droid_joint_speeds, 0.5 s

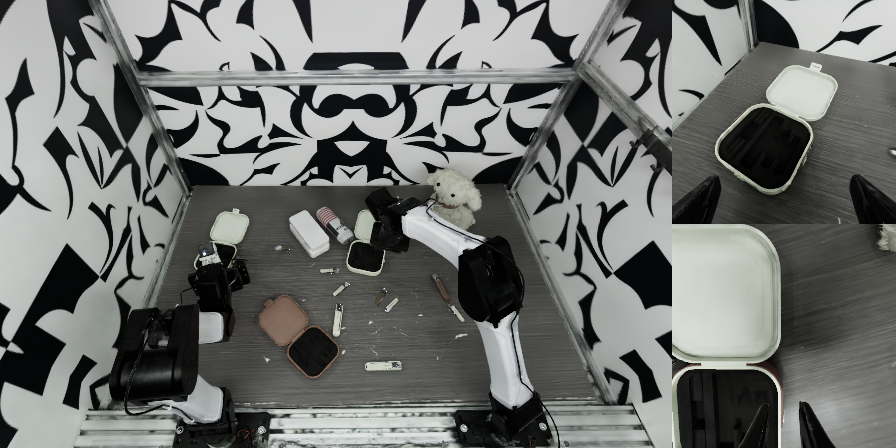R joints 29 129 108 -53 14 42, 461 -97 61, 35 -8 -94, -25 -97 -1, 20. L joints 6 90 22 46 -11 -8, 381 370 80, 88 25 -40, 30 -95 5, 90. Camera -122 67 885, 63 -1 -78, -1 -100 1

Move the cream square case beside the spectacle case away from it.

[0.00, 0.01, 0.01, -0.01, 0.01, -0.01, 0.78, 0.00, 0.00, 0.00, 0.00, 0.00, 0.00, 0.00]
